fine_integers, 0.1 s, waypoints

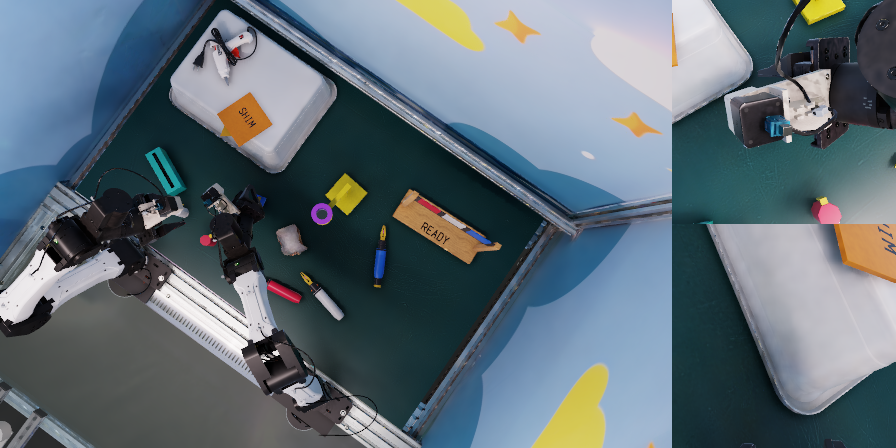R 324 147 121, 69 48 -54, 72 -39 57, 31. L 191 214 279, 57 -39 -72, -56 -83 1, 48. Camera 313 -144 1471, 6 4 -100, 58 -81 0
32410,14745,12118,21093,16969,14674,3079,19056,21428,27889,26090,-7930,10390,4798

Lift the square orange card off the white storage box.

34592,17684,17560,12195,18317,17028,3020,19073,21438,27888,26161,-7915,10326,4844
